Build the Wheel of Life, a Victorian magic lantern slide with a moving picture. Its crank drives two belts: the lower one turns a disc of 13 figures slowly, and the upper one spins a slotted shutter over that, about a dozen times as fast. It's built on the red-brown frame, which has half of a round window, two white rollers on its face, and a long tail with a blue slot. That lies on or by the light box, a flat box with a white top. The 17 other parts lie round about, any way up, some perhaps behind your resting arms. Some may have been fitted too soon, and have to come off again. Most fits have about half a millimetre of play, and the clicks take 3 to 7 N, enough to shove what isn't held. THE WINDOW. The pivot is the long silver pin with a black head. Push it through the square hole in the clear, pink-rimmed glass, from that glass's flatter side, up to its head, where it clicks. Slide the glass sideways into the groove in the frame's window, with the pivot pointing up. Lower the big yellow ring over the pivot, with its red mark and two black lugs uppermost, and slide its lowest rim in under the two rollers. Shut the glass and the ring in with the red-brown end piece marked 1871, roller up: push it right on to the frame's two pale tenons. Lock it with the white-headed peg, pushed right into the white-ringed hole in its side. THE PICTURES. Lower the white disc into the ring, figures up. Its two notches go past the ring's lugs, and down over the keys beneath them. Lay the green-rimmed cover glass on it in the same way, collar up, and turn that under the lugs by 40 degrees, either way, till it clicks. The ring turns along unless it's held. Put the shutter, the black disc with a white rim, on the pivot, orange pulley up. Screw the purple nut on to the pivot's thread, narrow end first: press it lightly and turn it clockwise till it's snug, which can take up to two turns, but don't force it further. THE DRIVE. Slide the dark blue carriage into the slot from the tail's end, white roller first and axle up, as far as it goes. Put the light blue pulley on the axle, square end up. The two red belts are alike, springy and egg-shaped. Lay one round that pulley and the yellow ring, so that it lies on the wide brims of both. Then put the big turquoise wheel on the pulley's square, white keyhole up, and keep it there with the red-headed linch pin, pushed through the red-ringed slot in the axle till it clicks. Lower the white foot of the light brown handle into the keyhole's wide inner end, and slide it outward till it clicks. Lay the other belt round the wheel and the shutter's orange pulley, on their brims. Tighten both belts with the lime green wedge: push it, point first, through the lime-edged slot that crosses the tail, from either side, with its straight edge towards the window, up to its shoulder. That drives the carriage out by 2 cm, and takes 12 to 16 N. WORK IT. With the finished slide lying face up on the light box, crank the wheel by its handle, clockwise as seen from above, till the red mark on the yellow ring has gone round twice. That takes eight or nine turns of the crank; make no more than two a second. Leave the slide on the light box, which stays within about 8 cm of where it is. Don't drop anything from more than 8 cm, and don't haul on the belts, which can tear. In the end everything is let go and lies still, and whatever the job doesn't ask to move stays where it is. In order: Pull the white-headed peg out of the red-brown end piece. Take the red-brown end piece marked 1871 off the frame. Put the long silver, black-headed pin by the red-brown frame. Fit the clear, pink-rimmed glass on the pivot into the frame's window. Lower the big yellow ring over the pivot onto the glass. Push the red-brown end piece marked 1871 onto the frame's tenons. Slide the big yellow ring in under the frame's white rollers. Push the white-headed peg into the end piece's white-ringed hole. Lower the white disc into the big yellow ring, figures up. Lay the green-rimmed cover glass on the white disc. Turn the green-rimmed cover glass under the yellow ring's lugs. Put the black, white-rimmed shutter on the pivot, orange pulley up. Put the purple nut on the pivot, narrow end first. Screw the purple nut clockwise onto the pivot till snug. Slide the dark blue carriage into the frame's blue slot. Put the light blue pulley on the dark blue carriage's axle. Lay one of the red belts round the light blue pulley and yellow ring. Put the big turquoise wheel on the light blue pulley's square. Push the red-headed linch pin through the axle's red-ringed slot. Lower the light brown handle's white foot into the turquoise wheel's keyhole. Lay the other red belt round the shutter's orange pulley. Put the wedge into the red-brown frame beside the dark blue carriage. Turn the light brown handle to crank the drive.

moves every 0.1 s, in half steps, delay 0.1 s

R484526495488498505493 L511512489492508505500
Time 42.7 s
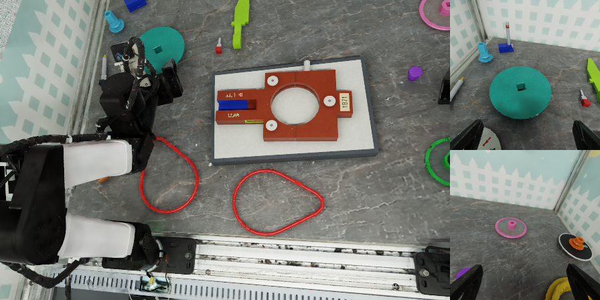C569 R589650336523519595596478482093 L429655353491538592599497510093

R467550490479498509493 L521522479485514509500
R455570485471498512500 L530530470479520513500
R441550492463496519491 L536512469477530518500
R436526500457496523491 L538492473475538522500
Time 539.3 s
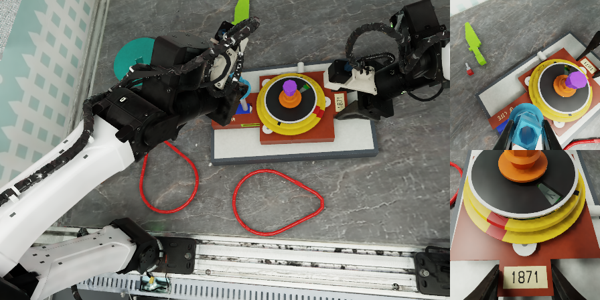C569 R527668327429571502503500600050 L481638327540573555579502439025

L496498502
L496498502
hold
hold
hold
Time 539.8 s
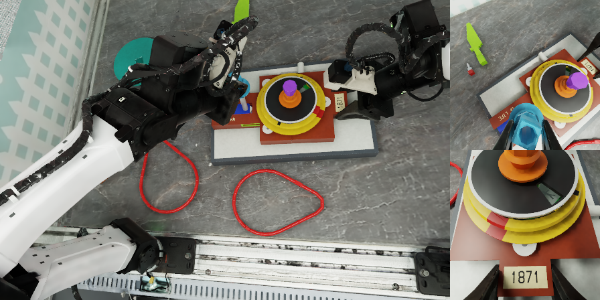C569 R527668327429571502503500600050 L480638328540573556580502440025

hold
L500500500
L502502502
L502504502
L502506500
L502508500
L502510500
L502510500
L502510500
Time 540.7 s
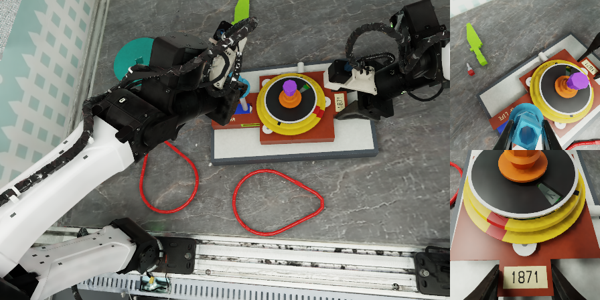C569 R527668327429571502503500600050 L480638328540573556580502440025

L502512500
L502512500
L504512502
L504512502
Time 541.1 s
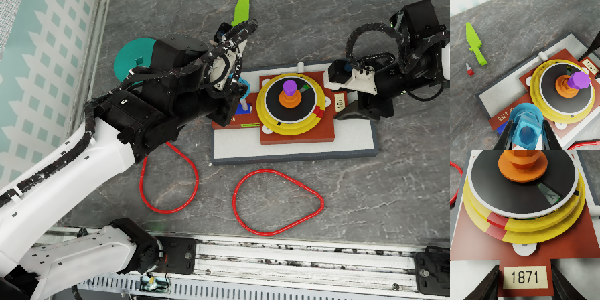C569 R527668327429571502503500600050 L480639328540573556580502440025

L504514502
L504520502500500500490
L504522502
L504524502
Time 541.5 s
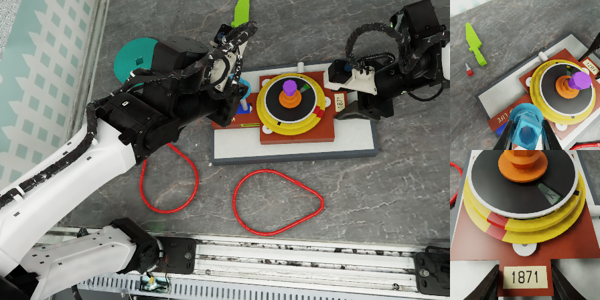C569 R527668327429571502503500600050 L480641328541572556580502439025

L504522504
L506524504
L504526504
L506530504
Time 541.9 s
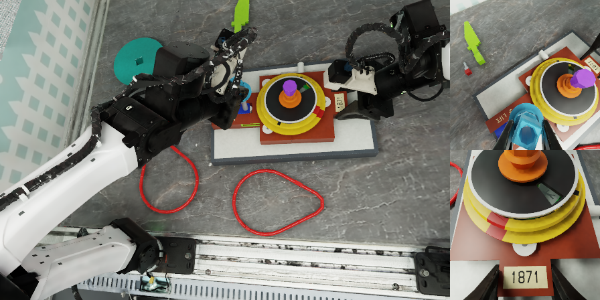C569 R527668327429571502503500600050 L481642328541571557580502439025

L504528506
L504532504
L500500500500500500490
hold
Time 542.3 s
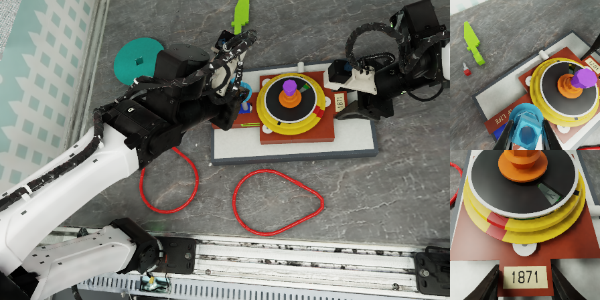C569 R527668327429571502504500600050 L481643328542571557580502440025

hold
hold
L498502496494500502509
L496504494490500507500
L496500496492500505500
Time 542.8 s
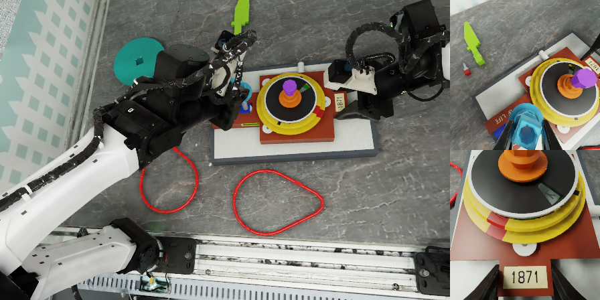C569 R527668327429571502504500600050 L480643328541571557580502440025

L500496502
hold
L500500502496500502500
L500502502
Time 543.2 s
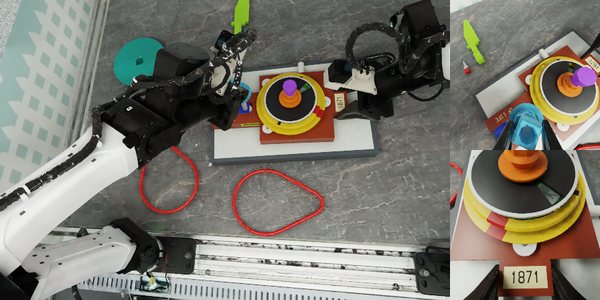C569 R527668327429571502504500600050 L480643328541572556580502440025

L502504502
L500506504
L500508504
L502508506498500502500
L504510506
L504516506500500500500
L505522508
L504522506
L504526504
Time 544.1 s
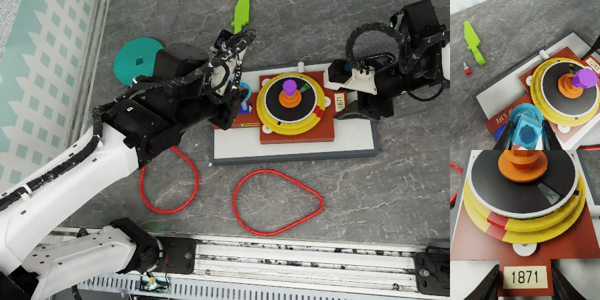C569 R527668327429571502504500600050 L480643328541571557580502440025

L502532504
L502534504
L502534504
L504528504
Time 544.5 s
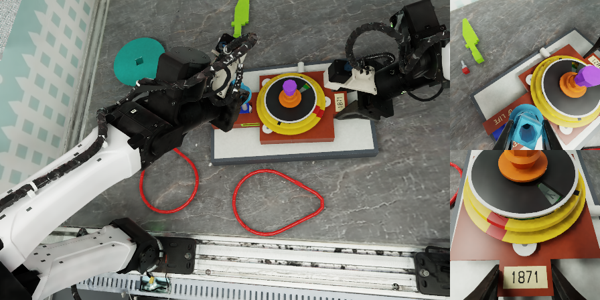C569 R527668327429571502504500600050 L480646328541571557580502440025

L502526504
L502528504
L502530504
L502530502
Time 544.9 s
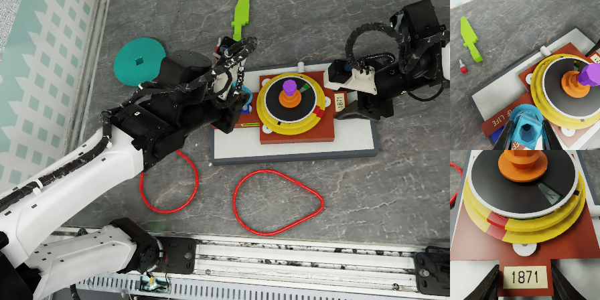C569 R527668327429571502504500600050 L480648328541571557580502440025

L502530502
L502530502
L502530502
L502532500496500504500
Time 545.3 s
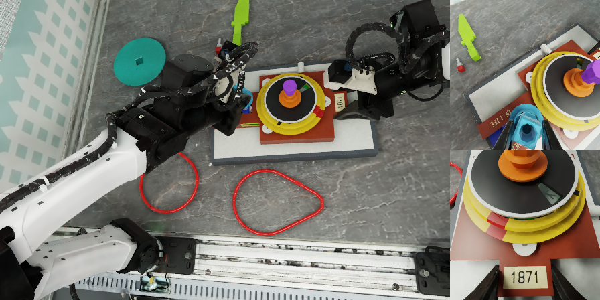C569 R527668327429571502504500600050 L481650328542571557580502440025

L500532500
L500532500
L500534500
L500536500
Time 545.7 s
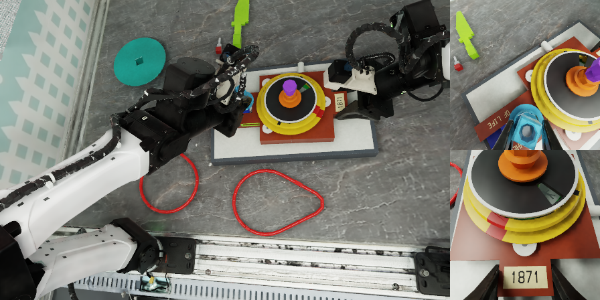C569 R527668327429571502504500600050 L481652328542571557580502440025

L500534498
L500534498
L500534500
L500534500494500504500
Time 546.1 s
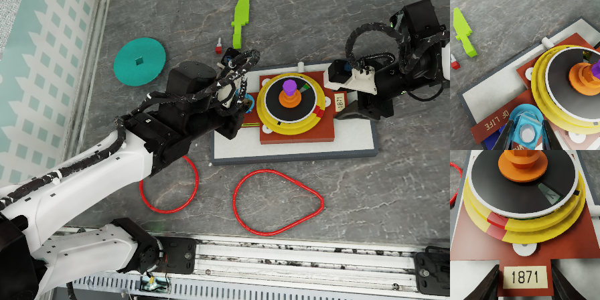C569 R527668327429571502503500600050 L481655328542571557580502439025

L500528498494500504500
L500522498
L498518498
L498518498
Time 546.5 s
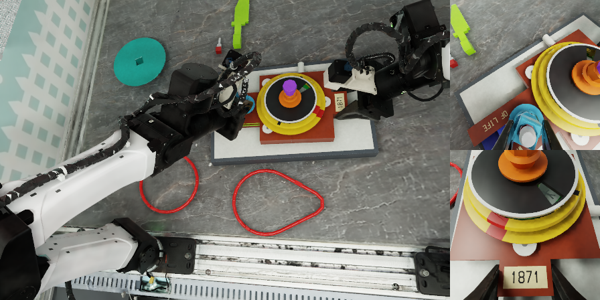C569 R527668327429571502503500600050 L481656328541572556580502439025

L498518498
L500518498
L498518498
L498514498
L498506498
L498504498
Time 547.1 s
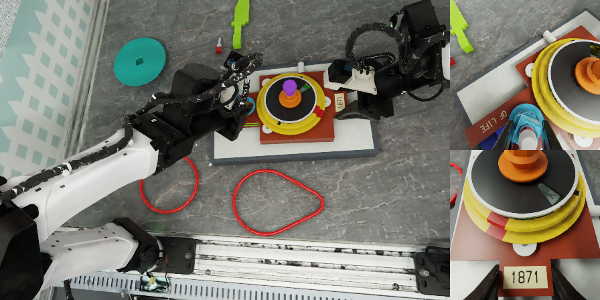C569 R527668327429571502503500600050 L481658328541573555580502439025

L498506498
L498506498
L498504498
R500500498500500500522 L496508494496500502514
R500500500500500500522 L493512490494500504510
R514484497500498500520 L489492483496500502505
R526466496 L484468477
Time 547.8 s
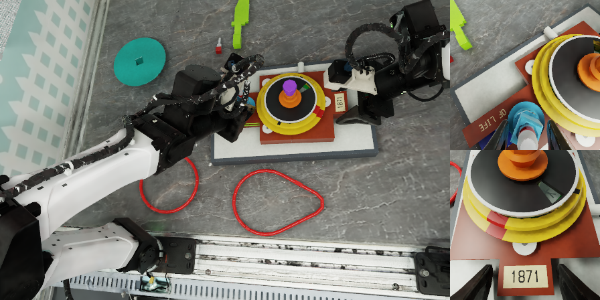C569 R527669326430571502504501600071 L480660327540574554580502439036

R536448500 L480446473
R538430505506498504500 L478430471504500498500
R522434506510496503500 L482438477
R506448502510494505500 L487450483
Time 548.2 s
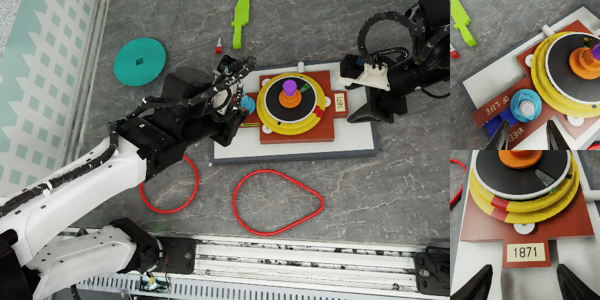C569 R534665327431572502506503600071 L477653323540574554580502439036

R498466498508494505500 L491460489
R496472500508496505500 L494458494
R494472504508496505500 L496450498506500496500
R494472504508496505500 L498444500510500493500
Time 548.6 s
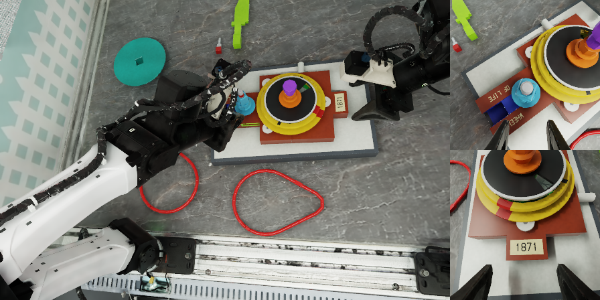C569 R534663326431572501505503600071 L475653321538576552580501440036

R494474504508496505500 L500446502510500493500
R494478506506498506500 L502452504508500495500
R494484504504498506500 L504460504506500496500
R496492502 L504462506506500496500
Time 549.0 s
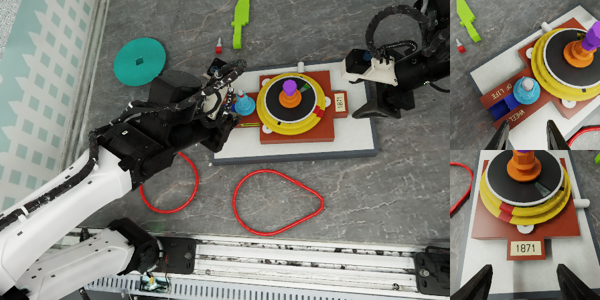C569 R534661327430571502503500600071 L474651320539575553580501440036

L507462508508500495500
L507460508508500495500
L507464508508500495500
L502476504
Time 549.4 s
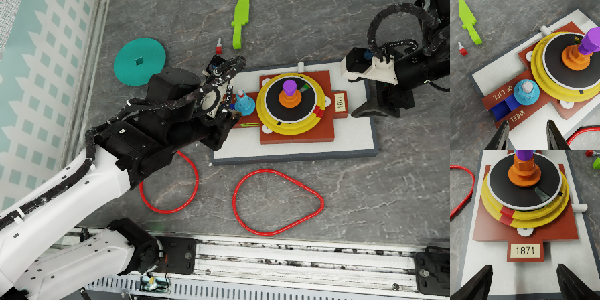C569 R533660326429571502503500600071 L475647321540573555580501440036

L500492500
hold
hold
hold
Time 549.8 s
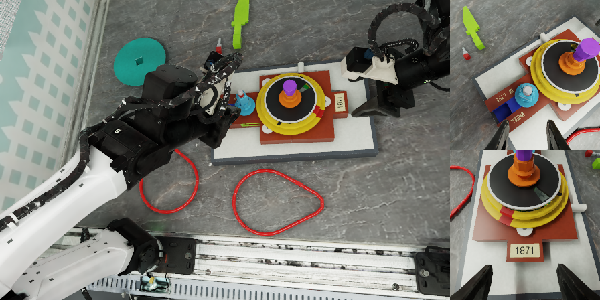C569 R533660327429570502503500600071 L475646321540573555580502440036

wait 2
R518492497503514508500 L475504484489500511500
R534480494507528516500 L450510467477498522500
R531482490505526516500 L454508467479498519500
R533480484505530518500 L437520464477496522495
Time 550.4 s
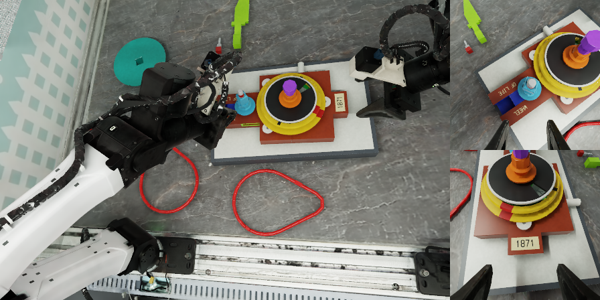C569 R538658325427568510512498599071 L471645319535578552581502441036

R533486480505532520500 L425536461474494524495
R532498472499528516500 L430536467476494524500
R540492473501532518500 L428534467475494522500
R542488475505532518500 L424530469473492522500
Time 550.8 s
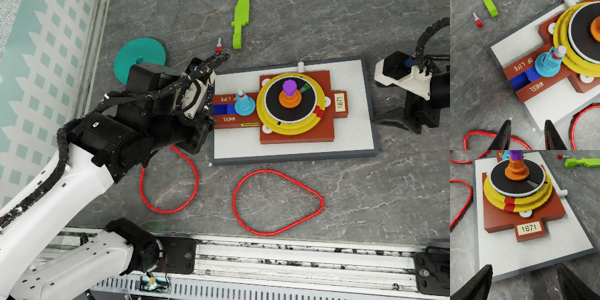C569 R544656321425561523527497596071 L461649315524586545584504445032

R534496474501526516500 L438524476479492515500
R534492476503528516500 L438526472477490516495
R538492473505530518500 L432532469473488516495
R532498476501526514500 L446528474477492514500
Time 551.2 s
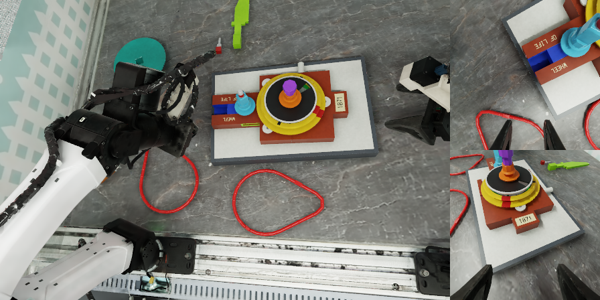C569 R551654316425555537543498590071 L450652314515591538588506452027

R534492476503528516500 L438532472473488512500
R539492477505530518500 L434536470469486512500
R532500476503524516500 L420540467463480511495
R515500489501514510500 L419542463459476509495
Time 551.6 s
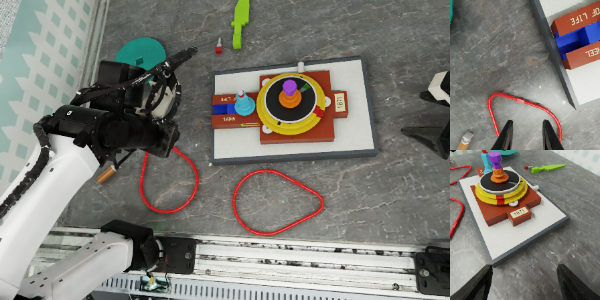C569 R559652312429549551557498582071 L439655312506595529593506463025

R498502500498504506500 L448534465468488506500
R494508498 L458530465470490502500
R496510498 L460528465472490502500
R496510498 L458530465470486500500
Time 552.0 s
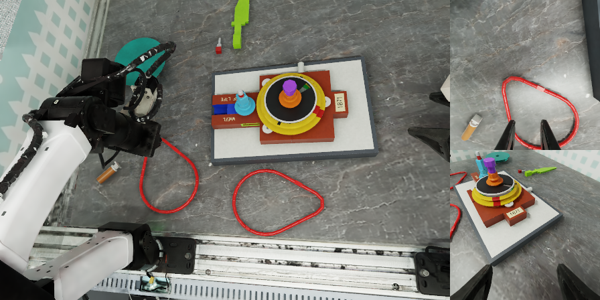C569 R559651312429548552559499581071 L430659310501598518596505473023

R496510496 L470526470476492500500
R496508496 L478522471478494499500
R498506498 L482518471480496499500
R498504500 L480520471478494499500
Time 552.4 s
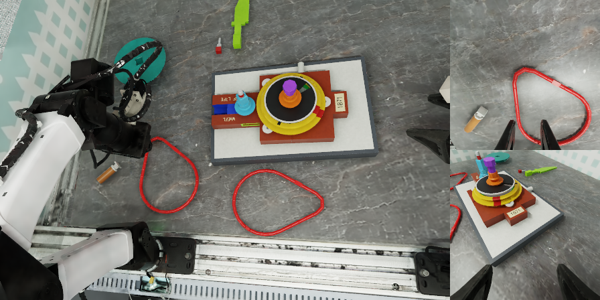C569 R559652312429547552559500581071 L425661309499599512598503479023

L482520471478496499500
L484518471480496497500
L486518471480496497500
L486516471480496497500
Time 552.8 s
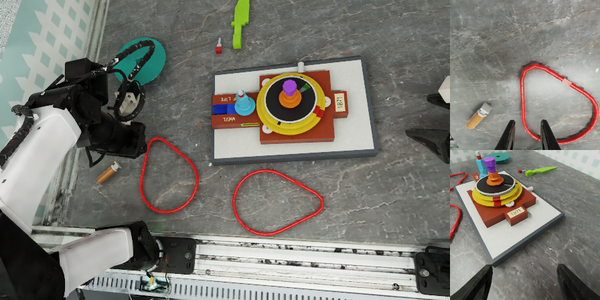C569 R558652312429547552559500581071 L421662308499600508599503483023

L490516473480498497500
L494514472484500499500
L498512474486502499500
L502512474486502499500
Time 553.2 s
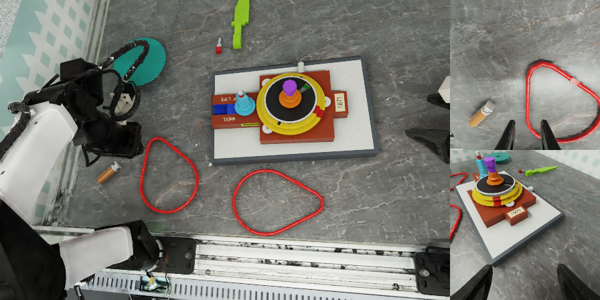C569 R558652312429547552559500581071 L420663308498600505599502485023

L502512474486502497500
L502512474486502497500
L502512474486502497500
L504510478488502497500
L505508482492500499500
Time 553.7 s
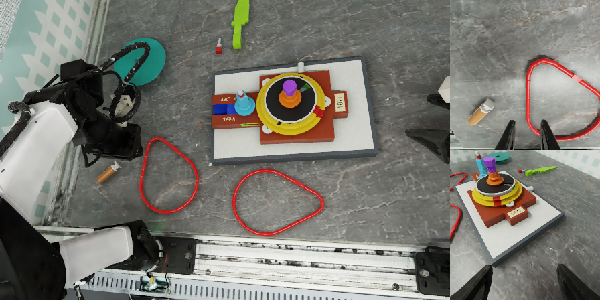C569 R558652312429547552559500581071 L419664306499600502599501484023

L503506488
L503506492
L502506494
L502504494
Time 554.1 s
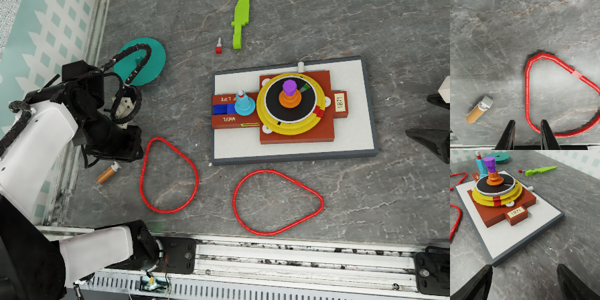C569 R558652312429547552559500581071 L420664305499600500599501484023

L502504494
L502504496
hold
hold
hold
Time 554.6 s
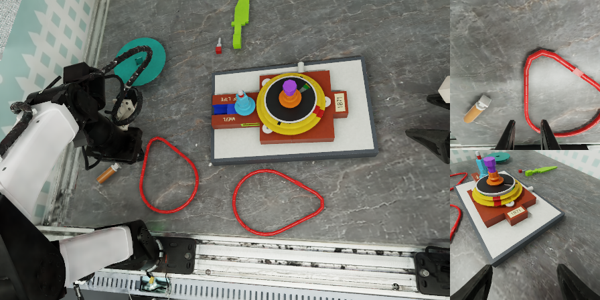C569 R558652312429547552559500581071 L420664304499600499599501484023

hold
L500520504
L498538506
L499548508
L497542514504498500500
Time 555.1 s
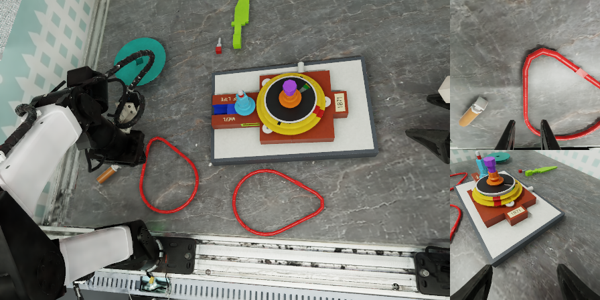C569 R558652312429547552559500581071 L420669303499600497599500484023

L495532518508498499500
L495526518508498499500
L497522516506498500500
L499522514
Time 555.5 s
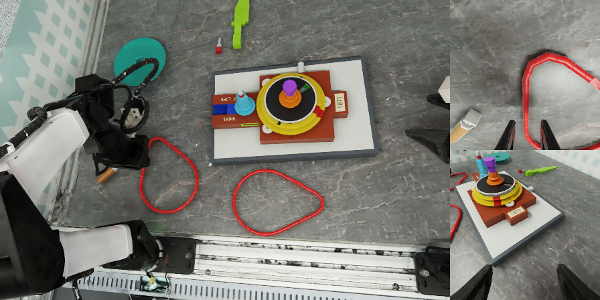C569 R558652312429547552559500581071 L420674304499600498599500485023

L499520512
L499520510
L499520510
L499514510
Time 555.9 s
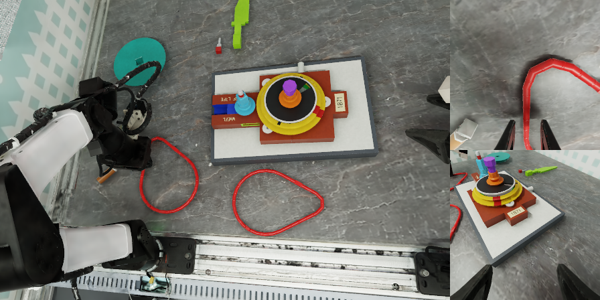C569 R558652312429547552559500581071 L420677304499600498599500485023

L499510508
L499504508
L501502508
L500502506
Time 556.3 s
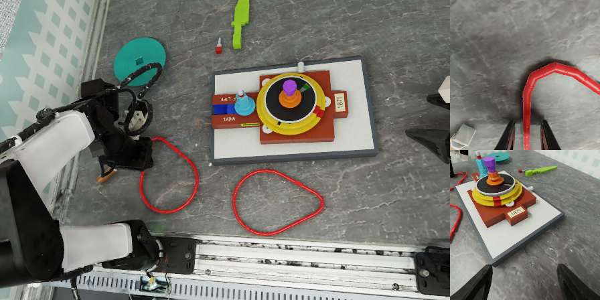C569 R558652312429547552559500581071 L419677304499600499599501485023

L500502506
L500502506
hold
hold
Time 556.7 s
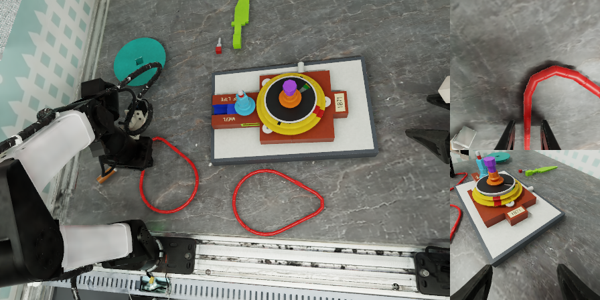C569 R558652312429547552559500581071 L419678305499600499599501485023

hold
hold
L500500500500500500477
L500500500500500500477
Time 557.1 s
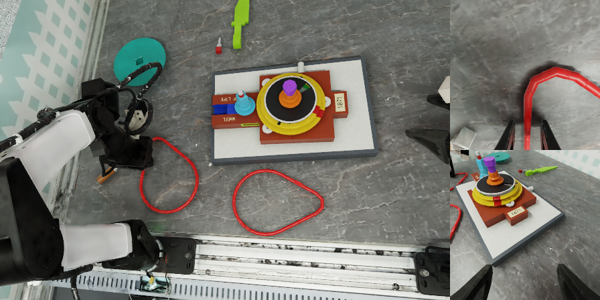C569 R558652312429547552559500581071 L419678305499600499599501485007

L500500500500500500493
L500498500500500500495
L500500500500500500495
L500498500500500500495
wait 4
L505472480492494499495
L511444461482486497495
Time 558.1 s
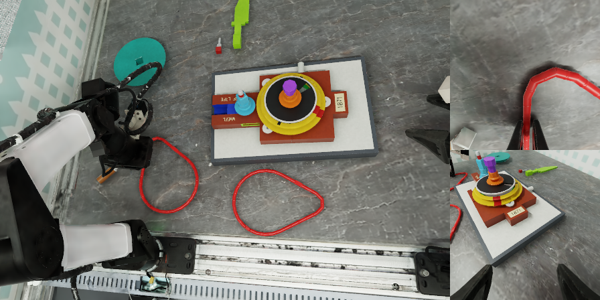C569 R558652312429547552559500581071 L419678304499600498599500486006

L532410470484472499495
L549388489492462503495
L572384501496456504495
L582388504498448504495
